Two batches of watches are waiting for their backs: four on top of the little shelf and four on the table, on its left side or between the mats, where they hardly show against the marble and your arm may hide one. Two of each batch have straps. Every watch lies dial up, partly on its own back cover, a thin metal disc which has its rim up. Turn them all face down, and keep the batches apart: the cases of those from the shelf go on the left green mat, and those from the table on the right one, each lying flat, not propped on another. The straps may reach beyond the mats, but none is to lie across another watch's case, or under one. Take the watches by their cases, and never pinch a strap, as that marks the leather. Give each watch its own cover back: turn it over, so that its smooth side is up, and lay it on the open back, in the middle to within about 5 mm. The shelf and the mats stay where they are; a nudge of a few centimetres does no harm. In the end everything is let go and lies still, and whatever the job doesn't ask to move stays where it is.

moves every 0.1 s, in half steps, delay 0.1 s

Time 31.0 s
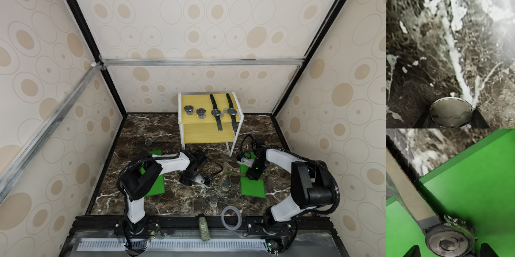C550 R585714344501600501562499579055 L494720334499600499468499405039

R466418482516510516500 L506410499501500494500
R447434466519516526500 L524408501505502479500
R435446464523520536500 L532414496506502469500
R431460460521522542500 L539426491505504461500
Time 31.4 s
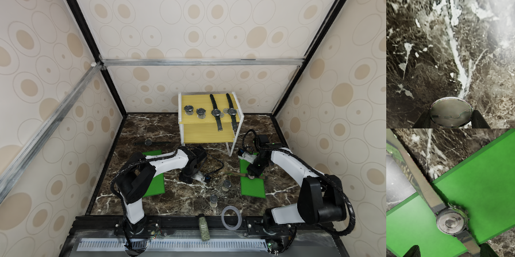C550 R579702342493599513566494575055 L496710334504600501468502405039

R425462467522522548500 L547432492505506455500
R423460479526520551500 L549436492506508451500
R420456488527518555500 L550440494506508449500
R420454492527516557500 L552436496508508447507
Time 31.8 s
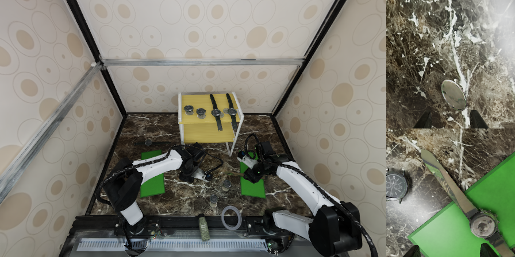C550 R570698336476594525573501568055 L501702332523597502467510406036

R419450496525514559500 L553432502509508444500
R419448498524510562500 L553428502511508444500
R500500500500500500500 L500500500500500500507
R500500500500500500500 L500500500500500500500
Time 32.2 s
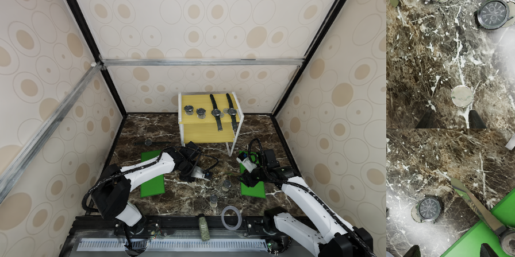C550 R561694333459584535576510564055 L505697331540591504468518407033

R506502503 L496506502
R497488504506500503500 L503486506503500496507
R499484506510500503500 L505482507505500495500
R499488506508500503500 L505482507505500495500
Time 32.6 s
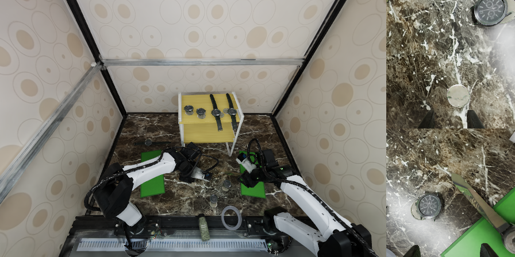C550 R562696332462587531576510564055 L504700331536593502468514406030

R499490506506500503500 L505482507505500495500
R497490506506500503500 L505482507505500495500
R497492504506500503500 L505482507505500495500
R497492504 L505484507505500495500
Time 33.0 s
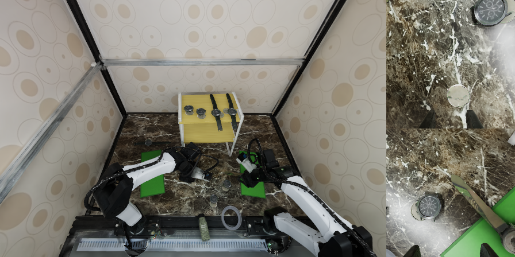C550 R562695333462586533576509564055 L504700331536593502468515406029

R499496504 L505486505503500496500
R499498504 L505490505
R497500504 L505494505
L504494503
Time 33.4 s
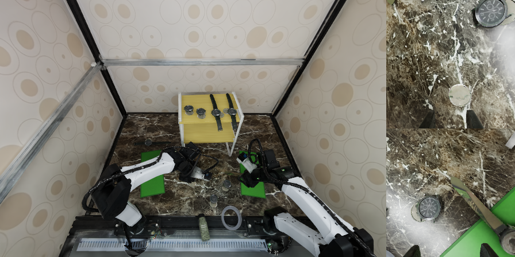C550 R562695333462586534576509564055 L504698331538593503468516407029

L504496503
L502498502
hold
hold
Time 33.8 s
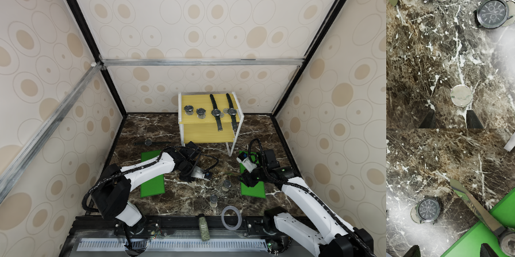C550 R562695333461585535576509564055 L504698331538592504468517407029

hold
L498504500501510506500
L496508500502518514500
L492516499503528524500
L483530496502534534500
L474542489501538542514
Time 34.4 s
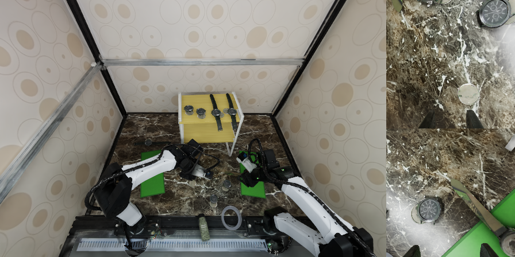C550 R562695333461585534576509564055 L506696333534594504459519411029

L470544488499542544507
L467546490502542546512
L463548493502542546507
L463552493502542546515
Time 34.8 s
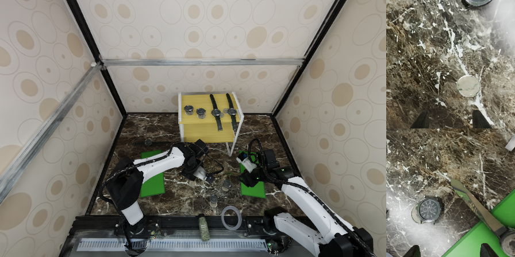C550 R562695333461585534576509564055 L505701334519598502440513421046

L465552492499540544510
L469552492498530534505
L472548489497518527500
L474542489496510519500
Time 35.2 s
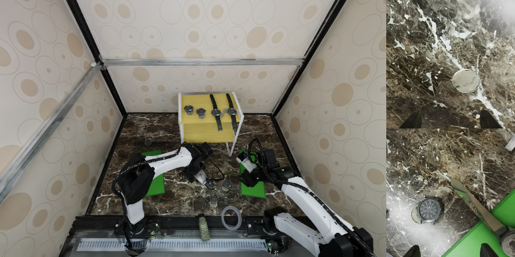C550 R562695333461585534576509564055 L503706335506600502427506432055

L478540487496506515500
L478544485494504515500
L475550481494504515500
L475552479492502515500
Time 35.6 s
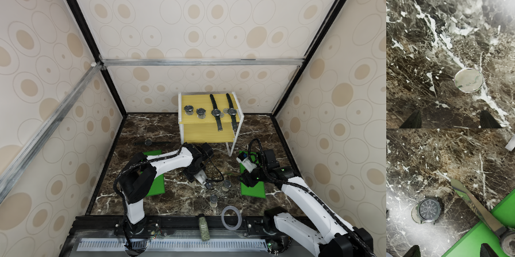C550 R562695333461585534576509564055 L503708336506600503426506433055

L475550479492502515500
L477542481494502513500
L475536481494502513500
L475532479492502515500
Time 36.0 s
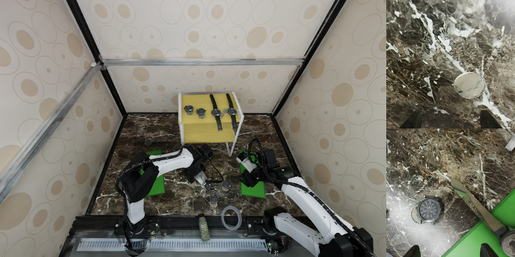C550 R562695333461585534576509564055 L503710336506600503426506433055

L475530479492502515500
L475530479492502515500
L475528479492502515500
L475526481494502513500
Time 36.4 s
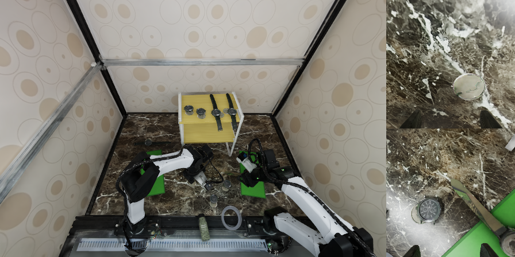C550 R562695333461585534576509564055 L503712335504600502426504433055

L480518484495502511500
L487508490497500506500
L495502495
hold
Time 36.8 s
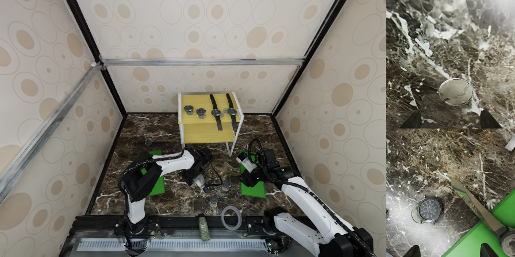C550 R562695333461585534576509564055 L500714333500600500425500434055

hold
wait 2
L498506498
L498510498
L496518497
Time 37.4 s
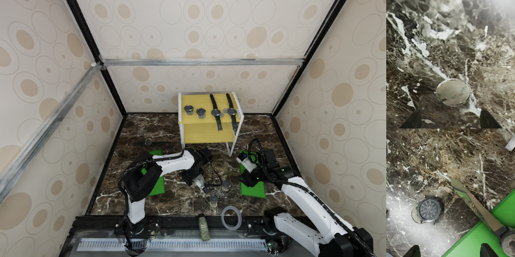C550 R562695333461585534576509564055 L499714332498600499425498434055

L498522498
L502524502
L505522505
L509516507503500494500
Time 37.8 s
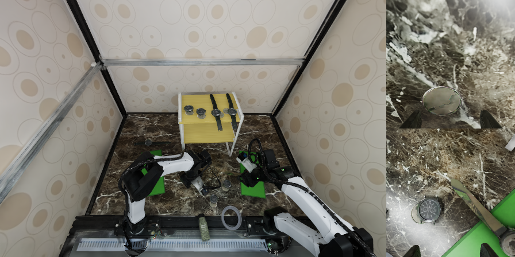C550 R562695333461585534576509564055 L498718331497600498425497434055

L509514509503500494500
L509516509503500494500
L509514509
L509514507
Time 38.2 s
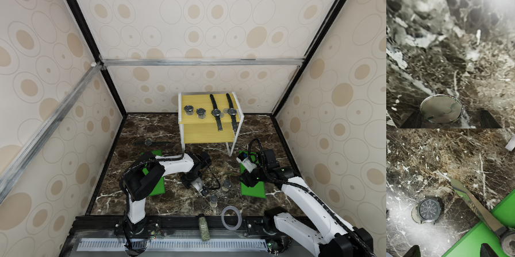C550 R562695333461585534576509564055 L498720331498600499425498434055

L507516507
L507514505502500498495
L507514505502500498495
L505514505502500498494
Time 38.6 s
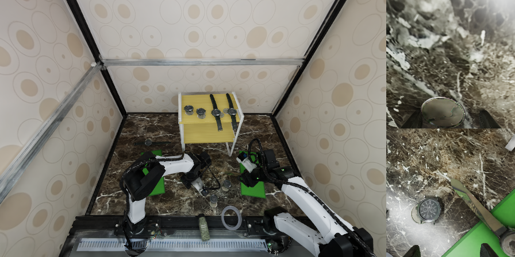C550 R562695333461585534576509564055 L499720332499600500425499434051

L502514504
L502514502
L500514502
L500514500
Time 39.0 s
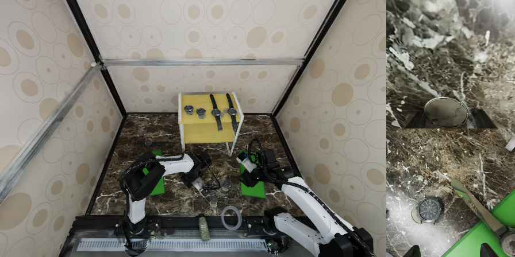C550 R562695333461585534576509564055 L499720332499600500425500434048

L500514500
L500514500500500500495
L500514500500500500495
L500512500498500500494
L498512498498500500494
L498512498498500500494
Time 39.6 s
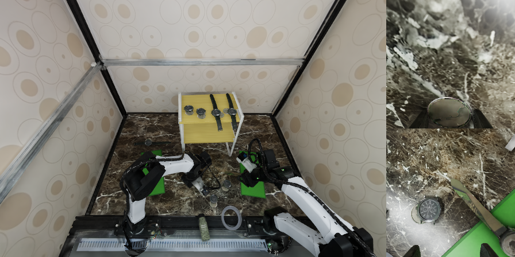C550 R562695333461585534576509564055 L500720333501600501425501434040

L496512497496500502494
L493512495496500502494
L495512495496500502495
L495512495496500502507
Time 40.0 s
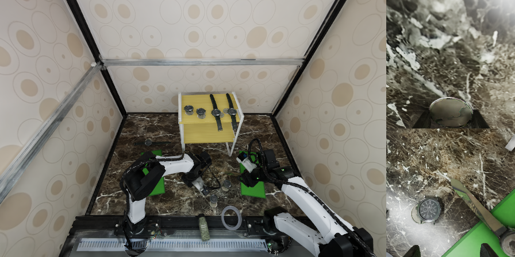C550 R562695333461585534576509564055 L500720333501600501425501434038

L495512495
L496514497
L496514497
L496514497
L496514497
L496514497
L496514497
L496514497
R496498497500500504500 L496498497
R489496493501500510500 L496484497
R479494491505502522500 L496458497
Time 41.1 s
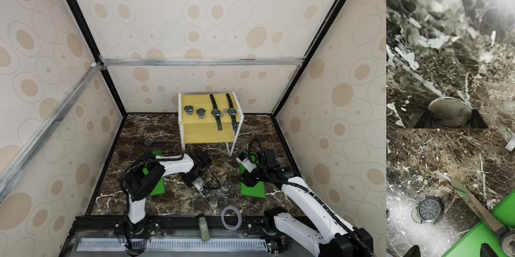C550 R562695333460585534576510564055 L500720332500600501425501434036

R470488490510504531500 L496432497
R463480494513504539500 L508412499499500490507
R456470499514504545500 L523398505503498475500
R450462502512502547500 L537394504505498457500
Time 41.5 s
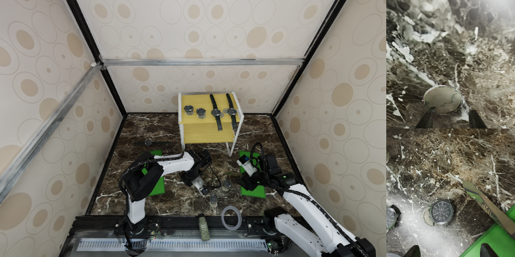C550 R558695330449578537575519563055 L499714331499600499425499434033

R448458502512500549500 L547398502504500447507
R444450503510496549500 L555406501503500439500
R440446503510494551500 L557416501502500435500
R436436506510492551500 L556420499500502434507
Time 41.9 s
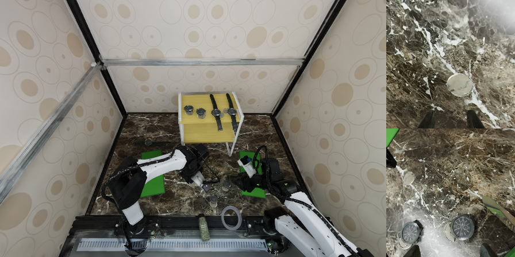C550 R552691329434564540570533563055 L503702331521598500427516433031

R434432504510490551500 L561416501502502431500
R434424506508488549500 L563406504503502429500
R434420506508486549500 L561400505505502427500
R436416508508482549500 L557396505507502427500
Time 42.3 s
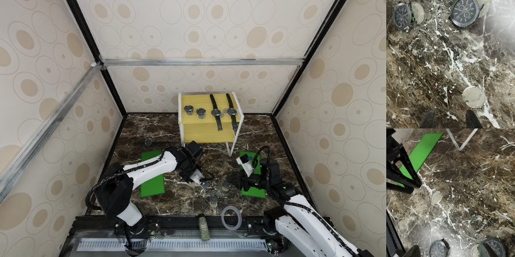C550 R543684329420548537559546566055 L508695330545589500434533433029

R436420508506480548500 L553392506507502425500
R441418509506478546500 L545392507507502425500
R440414507508474545500 L539390509507502423500
R446414507507472543504 L533390508507502423500
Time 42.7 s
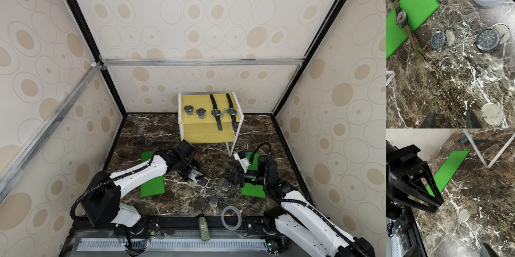C550 R535677330410532529543559569055 L511687329568573501447550431029

R448414506509470543500 L529390508509504422500
R452414504511468541500 L523390507511504422500
R456414501513466541500 L517390508512506420500
R460414499517464538500 L513392506514506420500
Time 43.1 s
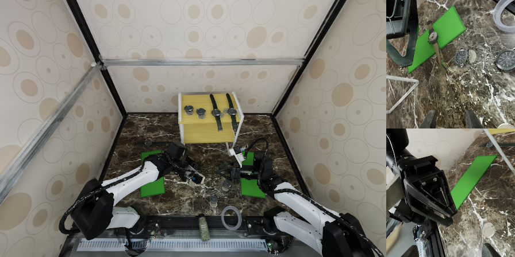C550 R528673331403518515524569568058 L512681330586552503465561429029

R462416499517464536500 L511390505516506419500
R466424498520472528500 L509390505519506425500
R469432496521480522500 L506390503522508431500
R473440495522488515500 L505392505523506439500
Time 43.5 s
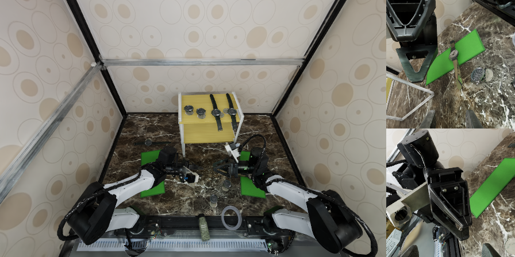C550 R523668331400507502506571570058 L512677330596526505485568428029

R482454500518492512500 L502408504522506451500
R482464504515496508500 L500416500519506461500
R481470506513500506500 L498420500520506465500
R478470505513500506500 L498428498518504470500
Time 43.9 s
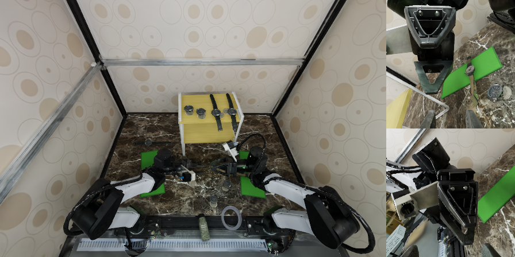C550 R520666330400504497501570572058 L513671331599510504496571430029

R483470510511502507500 L496442499515504476500
R490472513511504507500 L496448499514504482500
R492472515511506507500 L496450499514504484500
R494472513513506506500 L496456499515502488500
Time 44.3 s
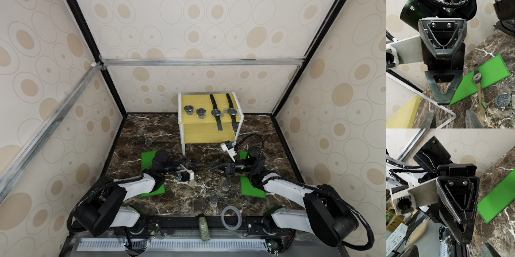C550 R519665330400504496500570572058 L513669331600505504499572430029

R494474513511504507500 L496460500513502488500
R494474513511504505500 L498466500513502490500
R495476511511504505500 L498470500511502493500
R497484506508502503500 L500478500507500495500
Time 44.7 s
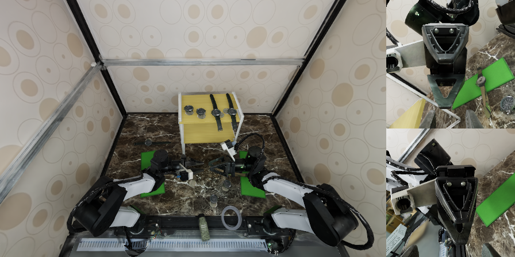C550 R518663331400502497499567574058 L512666331600501503501574433029

R498494502 L500482500506500497500
L500488502
L502494504
L502498504
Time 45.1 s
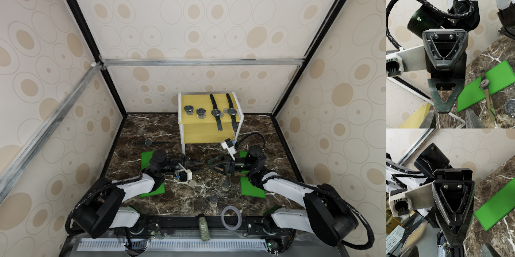C550 R518662331400501498499566575058 L512664330600500502502576435029

hold
hold
L500504502
L500504502
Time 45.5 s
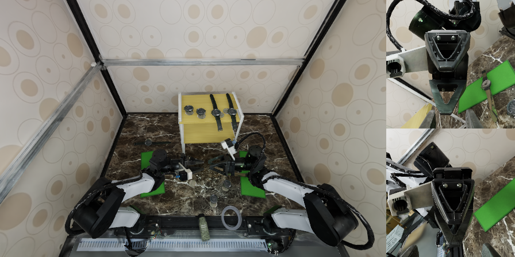C550 R518662331400501498499565576058 L512663331600499502502576435029

L500504502
L500504502
hold
hold
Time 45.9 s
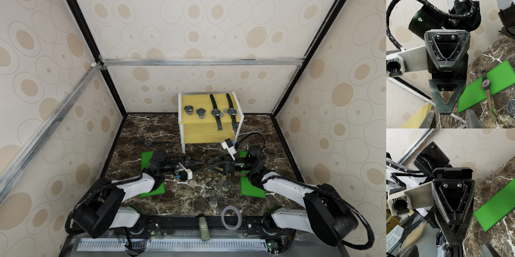C550 R518662331400501498499565576058 L512664331600500502502576435029

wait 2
L498508502494498501500
L496514502490496503500
L492524503477492509500
L490532503466488514500
L486538504454484518500
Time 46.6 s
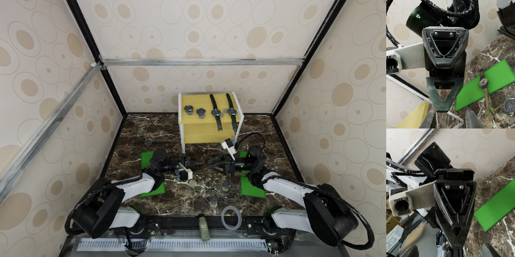C550 R518662331400501498499565576058 L512665331600503505501572431029

L484542504448480523500
L484552504443480525500
L485556506443478527500
L485558506443478529514
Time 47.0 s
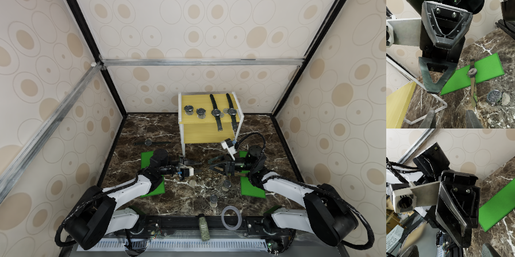C550 R518662331400501498499565576058 L510670332598515512501555417029

L483560506445476529500
L482562504447476531496
L480564500448476533494
L480566498450478534500
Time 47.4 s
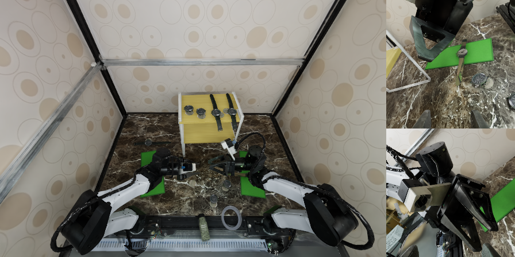C550 R518662331400501498499565576058 L507679334593533517505534406033

L480566498452478534500
L479570497454478536507
L479576497454476538507
L477578495455476540508
